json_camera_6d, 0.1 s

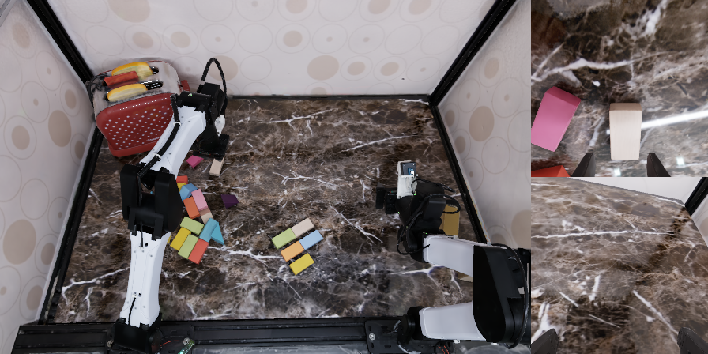R 369 21 873, 9 -53 84, 98 -8 -15, 93. L -152 -59 919, 0 41 91, 98 18 -9, 39. Camera 836, 1 -48 -88
{"right": {"position": [0.369, 0.021, 0.873], "rotation": [-0.149, -0.846, -0.512, 0.985, -0.080, -0.155], "gripper": 0.093}, "left": {"position": [-0.152, -0.059, 0.919], "rotation": [0.204, -0.894, 0.400, 0.979, 0.184, -0.088], "gripper": 0.039}}

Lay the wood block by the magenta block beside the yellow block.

{"right": {"position": [0.369, 0.021, 0.873], "rotation": [-0.149, -0.846, -0.512, 0.985, -0.080, -0.155], "gripper": 0.093}, "left": {"position": [-0.149, -0.059, 0.922], "rotation": [0.202, -0.892, 0.405, 0.979, 0.180, -0.092], "gripper": 0.040}}
